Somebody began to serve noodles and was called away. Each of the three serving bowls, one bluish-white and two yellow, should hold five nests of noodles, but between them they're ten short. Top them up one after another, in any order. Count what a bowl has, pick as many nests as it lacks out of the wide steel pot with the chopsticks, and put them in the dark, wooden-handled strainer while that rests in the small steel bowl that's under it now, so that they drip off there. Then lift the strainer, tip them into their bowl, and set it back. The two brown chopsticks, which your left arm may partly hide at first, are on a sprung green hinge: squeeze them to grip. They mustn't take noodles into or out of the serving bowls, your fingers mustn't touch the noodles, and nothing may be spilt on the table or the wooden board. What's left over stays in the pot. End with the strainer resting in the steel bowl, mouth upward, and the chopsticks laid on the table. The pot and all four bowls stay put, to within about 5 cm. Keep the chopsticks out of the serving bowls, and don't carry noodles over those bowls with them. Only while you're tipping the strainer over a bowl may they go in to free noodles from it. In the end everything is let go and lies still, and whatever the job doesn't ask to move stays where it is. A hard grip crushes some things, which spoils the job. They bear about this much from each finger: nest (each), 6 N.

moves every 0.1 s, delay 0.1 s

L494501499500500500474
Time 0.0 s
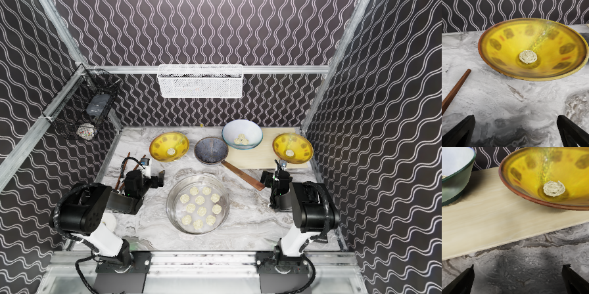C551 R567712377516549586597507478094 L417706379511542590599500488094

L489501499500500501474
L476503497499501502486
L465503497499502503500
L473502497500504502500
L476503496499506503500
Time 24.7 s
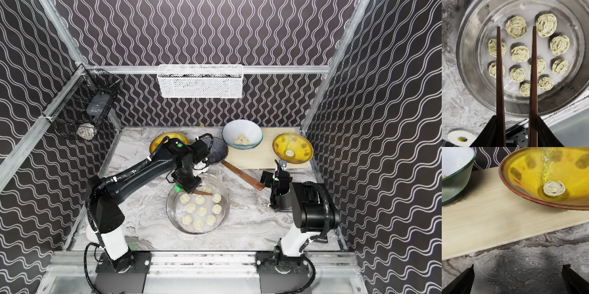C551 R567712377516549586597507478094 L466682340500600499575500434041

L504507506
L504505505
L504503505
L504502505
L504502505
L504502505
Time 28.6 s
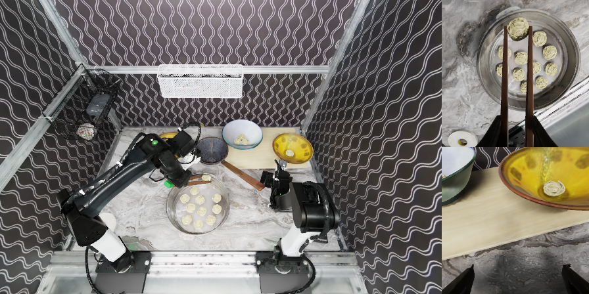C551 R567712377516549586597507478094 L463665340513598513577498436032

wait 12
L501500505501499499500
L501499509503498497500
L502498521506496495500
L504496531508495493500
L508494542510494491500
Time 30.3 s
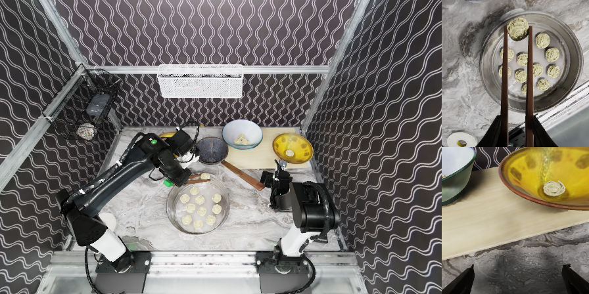C551 R567712377516549586597507478094 L462666343514598514579498439032

L512495548510494491500
L514497542509495493500
L518498545507496494500
L519498546507496495500
L518496547507496495500
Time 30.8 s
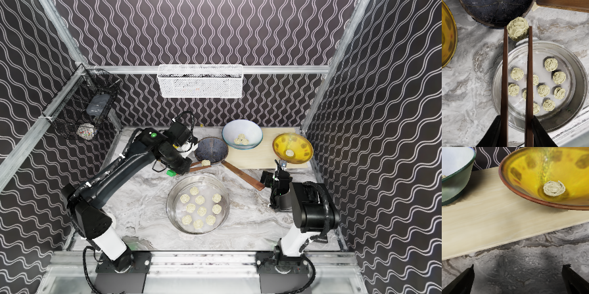C551 R567712377516549586597507478094 L463666356518596523584497445032

L517503547506496496500
L517507546504496497500
L516508542503497497500
L516515540502497498500
L515521537501498499500
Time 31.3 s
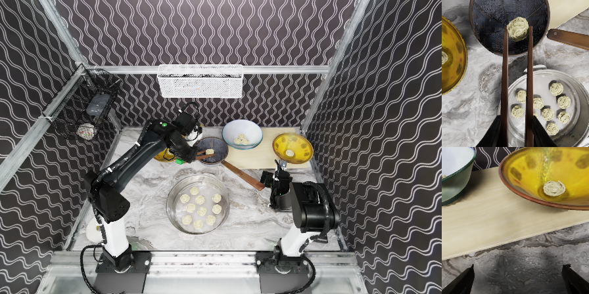C551 R567712377516549586597507478094 L468670372518595526586497450032

L515521533500498499500
L515525531499498500500
L514527528499498501500
L512521521
L508515515500499500500
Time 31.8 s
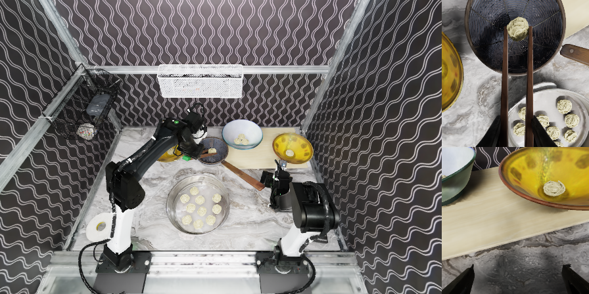C551 R567712377516549586597507478094 L471680382516596523587498451032

L506506510501499499514
L506500510502499498505
L506500509
L506501508502499498494
L505502508
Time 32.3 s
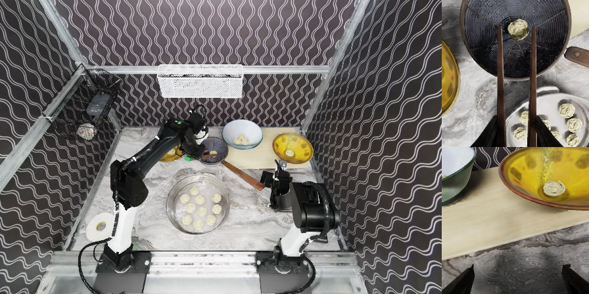C551 R567712377516549586597507478094 L472683383515596522587498451039

L505502507
L504502506
L502497501
L499490496501500499500
L494475485503500498500
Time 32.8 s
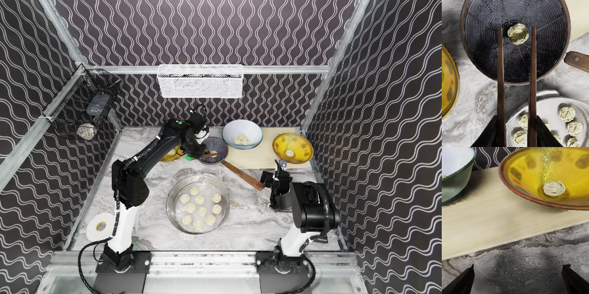C551 R567712377516549586597507478094 L473683384516596524587498451039

L491461475505501497500
L489452461505502496500
L491445453505503496500
L496456447501503498500
L501473444496504500500
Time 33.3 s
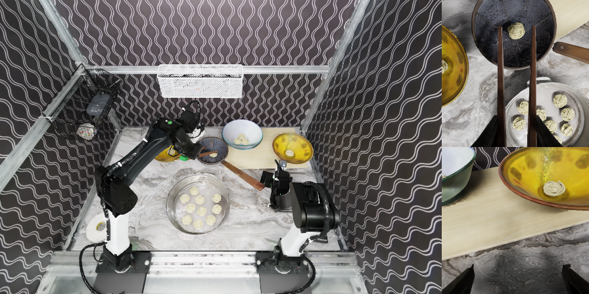C551 R567712377516549586597507478094 L470671376520594529587497450039

L501490448493503503500
L498498448491503505500
L497497446491503505500
L496494449493503504500
L496494448494504504500
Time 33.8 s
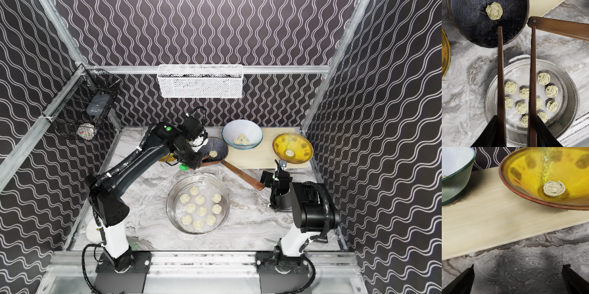C551 R567712377516549586597507478094 L473667360519596521583496445039

L495498447493505504500
L495500454494505504500
L496508455493506506500
L498514456492507508500
L496512464493506507500
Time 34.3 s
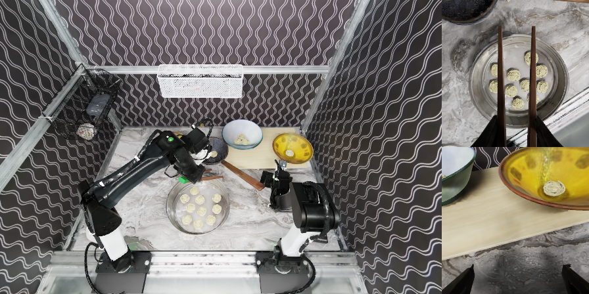C551 R567712377516549586597507478094 L475668344516598514579496438039

L497515468493505507500
L497518474493504508500
L497520476493504508500
L498522480493503509500
L498524484493502509500
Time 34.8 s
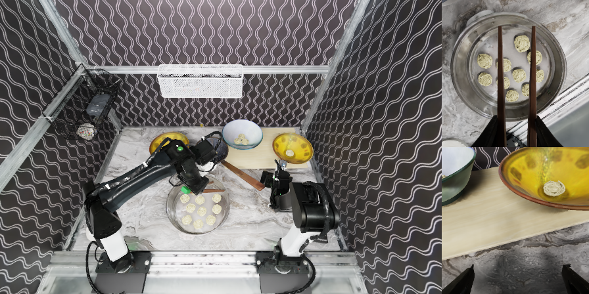C551 R567712377516549586597507478094 L477673336510599507574497433039

L497523488493501509500
L495517489494501507500
L495513490495501506500
L496511491496501505500
L497513492496501505500
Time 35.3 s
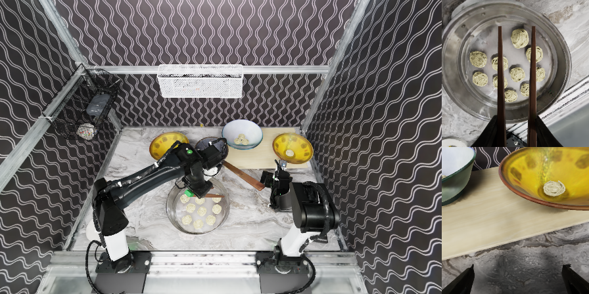C551 R567712377516549586597507478094 L478679335505600503573498432039

L497513493496501506500
L497512493496500505500
L497511493496500505500
L497506492497500504500
L496504492498500503500
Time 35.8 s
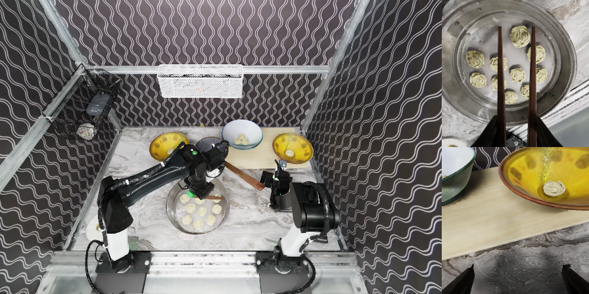C551 R567712377516549586597507478094 L479683335501600500573499432039

L496502492498500503500
L496501492498500502500
L496501492498500502500
L496501492498500503500
L495501493498500503500
L495501494498500503500
L495501496
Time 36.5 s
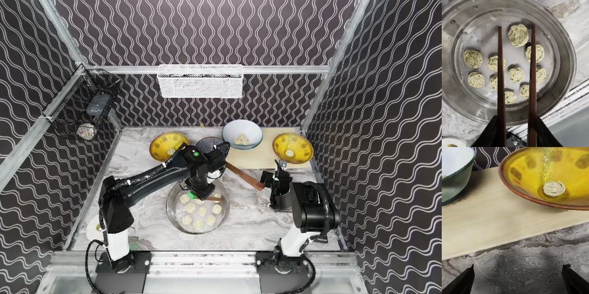C551 R567712377516549586597507478094 L479683334501600500573499431039

L496501497
L497501498
L498501499
hold
hold
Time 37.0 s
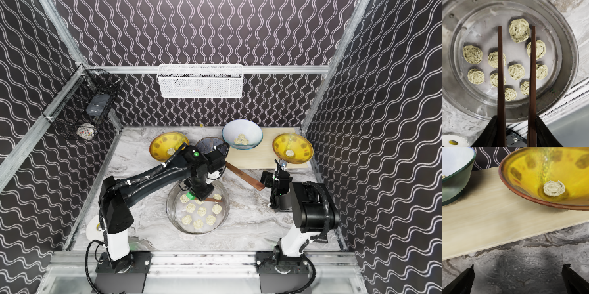C551 R567712377516549586597507478094 L478684333499600498573500432039

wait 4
L500501500
L500502500
L501501500500500499489
L502500501501500499489
L502499502501500498493
L503498502
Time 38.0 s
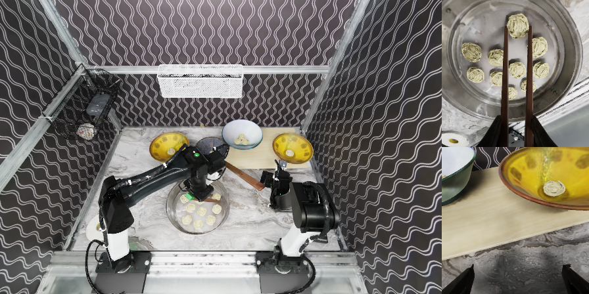C551 R567712377516549586597507478094 L477684333497600497573500432032

L503498502
L502499502
R500494500500500500466 L501494501502501497506
R499489500500499500466 L499489500503501496500
R499473500499498500482 L495476499506500493500
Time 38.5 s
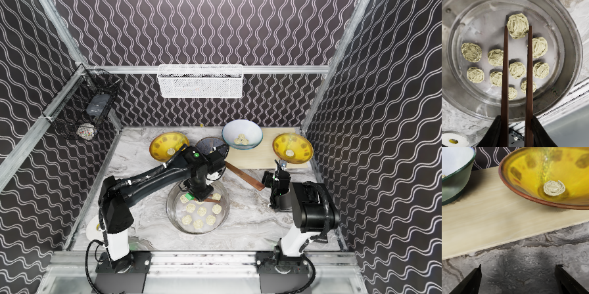C551 R567712377516550585597507478070 L477685333498600498573500432032

R498458501499497499500 L491463498508499489500
R493444501497494499500 L488452503511497486500
R490443499494492498500 L486448508512496484500
R482457493488489497500 L488458521511493487500
R476472489484486496500 L490470530509491489500
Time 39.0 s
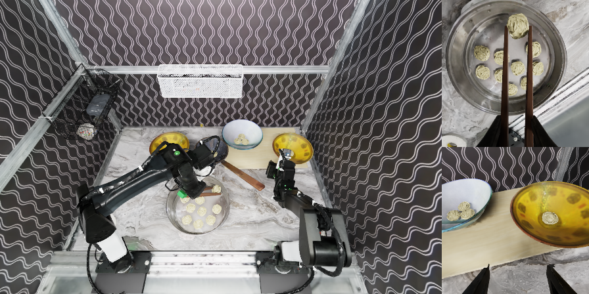C551 R566689379513545588598507482061 L473671333511599508575497433032

R478493487483488496500 L497481527507494492500
R471499487482485496500 L501483534507493493500
R467498487483483496500 L504483540508493492500
R468493490487484496500 L505485541507493493500
R467489491488483496500 L505492545506493494500
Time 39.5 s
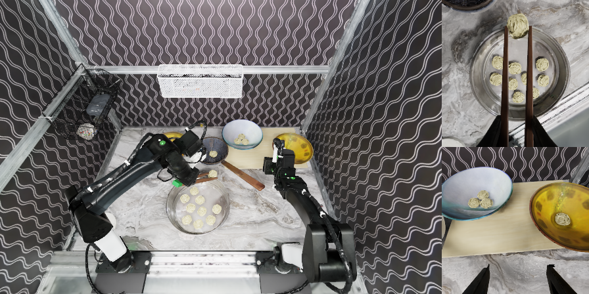C551 R557682378502558581600501497061 L470666344517597516582495443032

R466490490487482495500 L505495546506493495500
R468491491488483496500 L506495544506494495500
R466492491487482496500 L505496546506494495500
R465496489486482495500 L506497548506494496500
R467496489486483495500 L505498545505494496500
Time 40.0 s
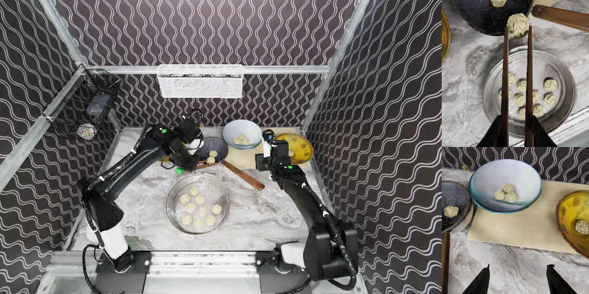C551 R545676377489567573599498517061 L469666359518596521587494452032

R465496489487482495500 L505507544503495498500
R464498488486481495500 L505515542502495499500
R468501488487483496500 L506515536501496499500
R465508487486482496500 L506519531500497500500
R463515486486481495500 L506519527500498501500
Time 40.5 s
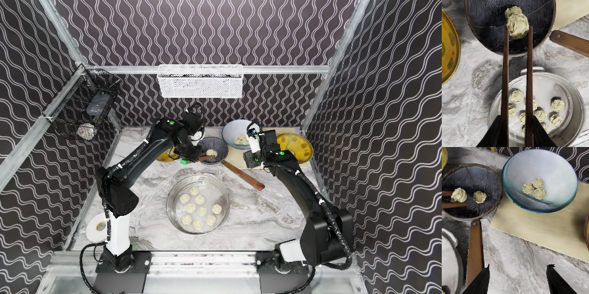C551 R531673376479577560593496537061 L470673372515597521591495458032

R467515488488484496500 L505513522
R468520489489484497500 L504510517501499500500
R469522490490485497500 L503506514
R472519492492487498500 L504501512502500499514
R476516493493489498500 L504498512502500498506
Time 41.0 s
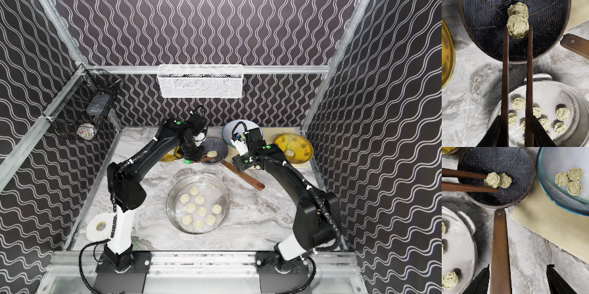C551 R519681373473585545584498554061 L471680376513598518591495459034

R486506495496493499500 L503497511
R492500497498495500500 L501498509502500499494
R495497497499497500500 L499493504502500499500
R496498497499497501500 L499487500503500498500
R496498497498497501500 L496476491505501497500
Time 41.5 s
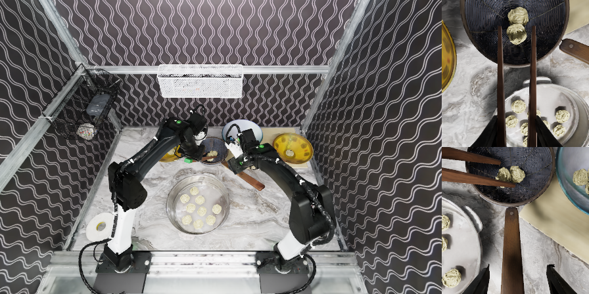C551 R515684372472587540581499559061 L472679377513597519591495460039

R496498497498497501500 L493464483507503496500
R496498497 L493462482507503496500
R498500498 L494459478509509497500
R499502498 L493466473507514500500
R499502499 L493479466504521504500
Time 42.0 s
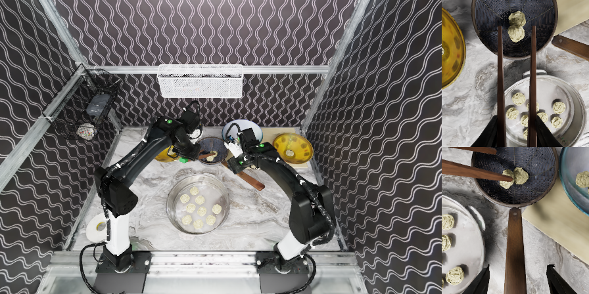C551 R515683372470587539580501561061 L469670372517596523590495457039

L494484463503525506500
L494488462503527508500
L494489462503529508500
L495491460502529508500
L496493459501529509500
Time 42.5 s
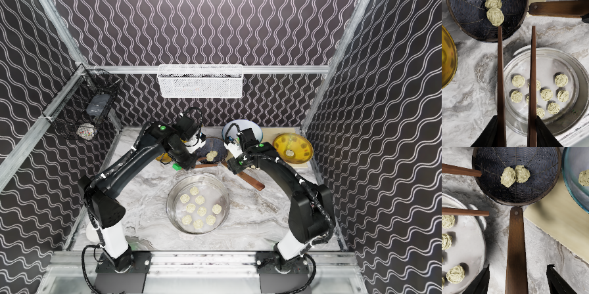C551 R514684372470588538579501561061 L467666359517597520574501433039

L498498456500529509500
L500503453499528509500
L502510454497525509500
L504513456496522509500
L502509470497516506500
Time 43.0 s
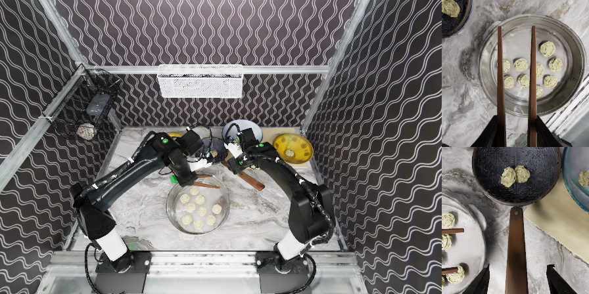C551 R514684372470588538579501561061 L469669342512599512547505412039

L503512473497513506500
L504513476497511506500
L504514477497510506500
L506514481496509506500
L505516487496506506500
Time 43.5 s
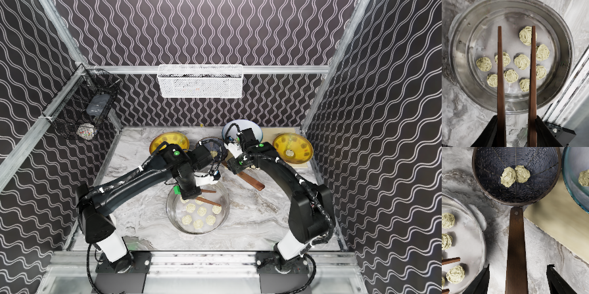C551 R514684372470588538579501561061 L472674332506600506533504406039

L503517492496505506500
L501515494496504505500
L501513496497503505500
L501511498497502504500
L502512498497502504500
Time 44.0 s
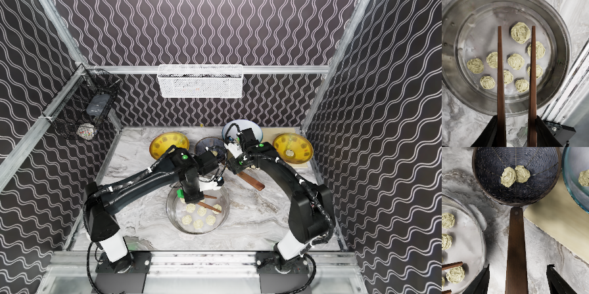C551 R514684372470588538579501561061 L473679330501600502529502404039

L502511499497502504500
L502508499498502503500
L502507499498502503500
L503506500499502502500
L503504500
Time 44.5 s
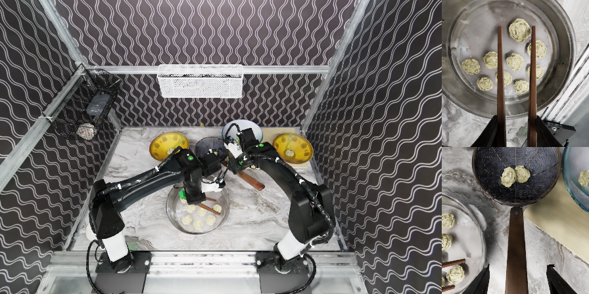C551 R514684372470588538579501561061 L474683330497600500529500404039

L503502499
L502501499
hold
hold
hold
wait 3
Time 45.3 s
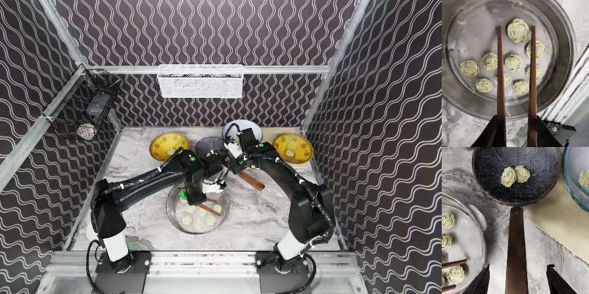C551 R514684372470588538579501561061 L474684329497600499528500404039

hold
hold
hold
L500498500500500500489
L500499500500500500489
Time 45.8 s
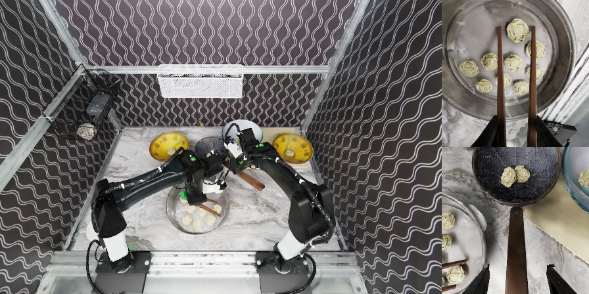C551 R514684372470588538579501561061 L475684330496600499527500404037

L500499500500500500493
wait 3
L498495498500500499506
L496490497501500498500
L492478499504498494500
L487467501507497491500
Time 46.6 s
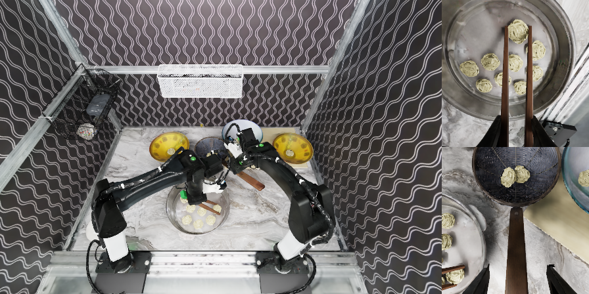C551 R514684372470587538579501561061 L475683329496600499527500404032

L483458511510494488500
L480457520511491487500
L480464532510488488500
L484470538510487488500
L491478529508491491500
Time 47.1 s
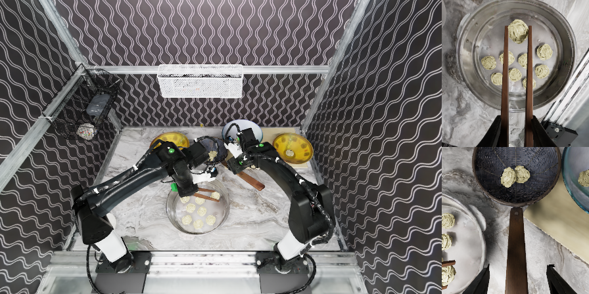C551 R514684372470587538579501561061 L469671335508599509536505407032

L494481530508491491500
L497480536509491490500
L499482533509492491500
L499486540509491492500
L501493543508491493500
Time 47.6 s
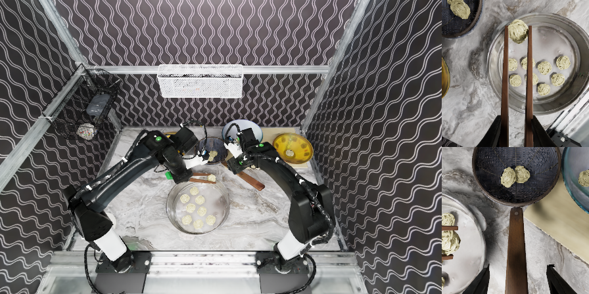C551 R514684372470587538579501561061 L464666347513598517548509413032

L502496540506492494500
L499497544507491494500
L499495546507491494500
L500495543507492494500
L499497546507492494500
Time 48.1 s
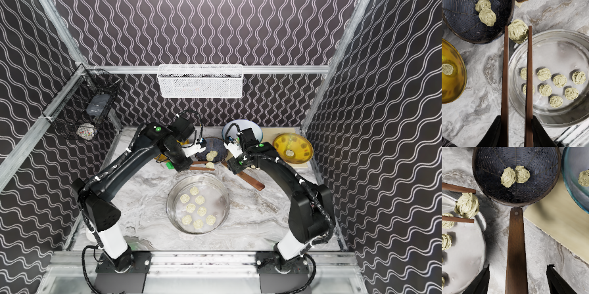C551 R514684372470587538579501561061 L463666360514596522557510419032

L498500547506492495500
L499500544506493495500
L499506545505493496500
L499512543503493497500
L500512539503494497500
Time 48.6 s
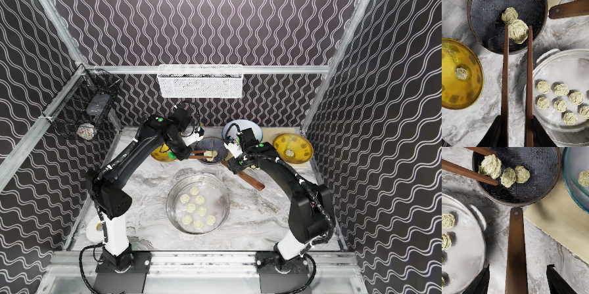C551 R514684372470587538579501561061 L461669375513596526565511425032

L499518536502495498500
L499522532500495499500
L501517527501496499500
L502512521501497498500
L500505511502498498514
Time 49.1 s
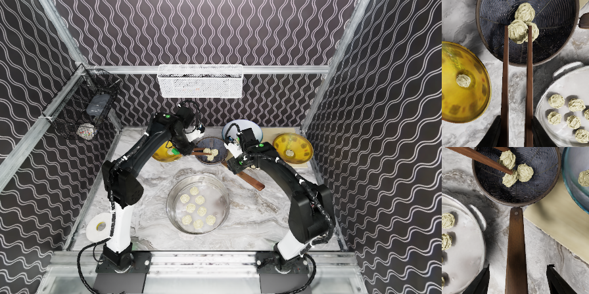C551 R514684372470587538579501561061 L461678386510597523568510428032

L501499508503498498506
L500498508503498498500
L500498507502498498495
L500498508503498498500
L500498507503498498500
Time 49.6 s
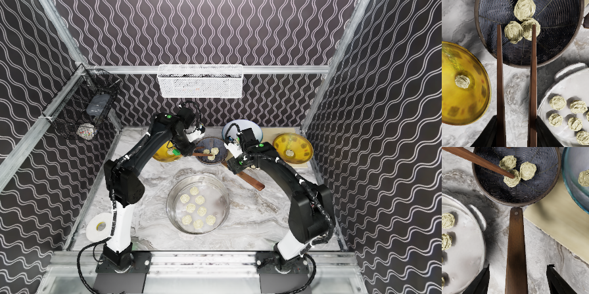C551 R514684372470587538579501561061 L461679386510597523568510428040

L500498507502498498500
L500494501502499498500
L499489495502500498500
L500478483503500497500
L500466471504500496500
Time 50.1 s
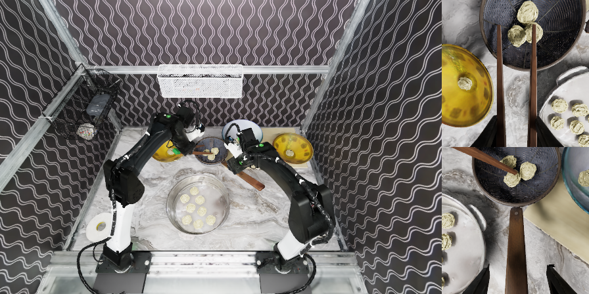C551 R514684372470587538579501561061 L461679388511596525569511428040

L501459462504496494500
L503458459503492492500
L505471457499486492500
L505485458493481492500
L504494459490477492500
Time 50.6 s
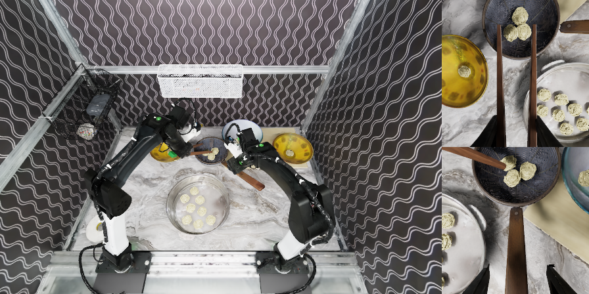C551 R514684372470587538579501561061 L461667376515594529575508435040

L503496459488475492500
L502493457489475491500
L502489457489475491500
L499490452489476492500
L497492449489478493500
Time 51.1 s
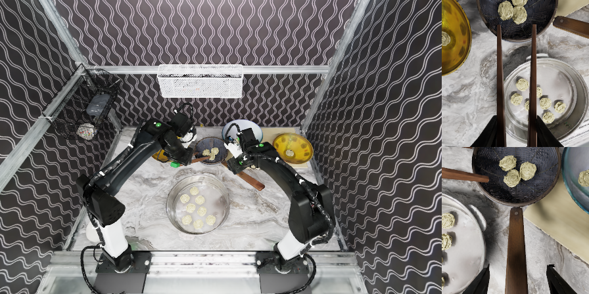C551 R514684372470587538579501561061 L463666364516596523591495458040

L493498444489481496500
L490499443489485498500
L490500451491488499500
L490507455490490501500
L490516457488492504500
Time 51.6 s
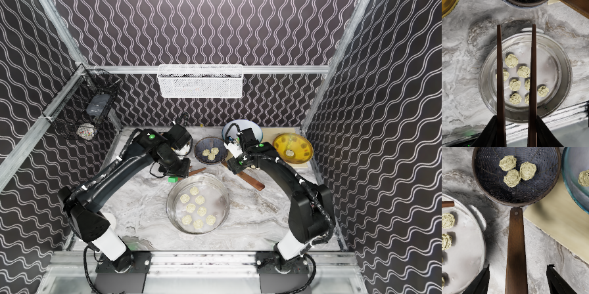C551 R514684372470587538579501561061 L461666347516597515597488477040

L493526464487495507500
L495529473487497508500
L496524482490498507500
L498523488491499508500
L500522491491500508500
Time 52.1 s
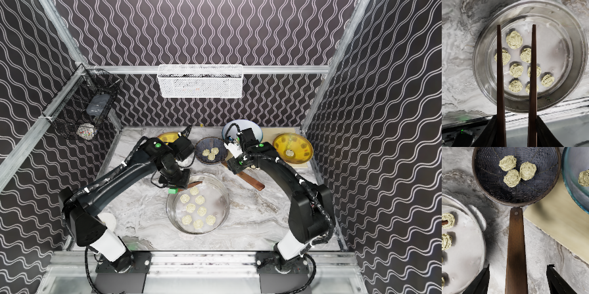C551 R514684372470587538579501561061 L460673338509599505598491484040

L500521492492501507500
L499515493494500505500
L499511493495500504500
L499510494495500504500
L499512494494500505500
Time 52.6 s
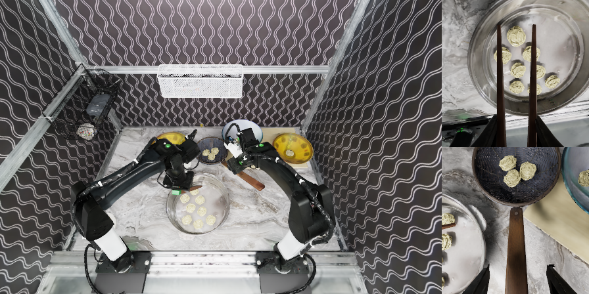C551 R514684372470587538579501561061 L461679338505600500599495484040

L500512495494500505500
L500509495495501504500
L500507495496501503500
L499506496497500503500
L499505497498500503500
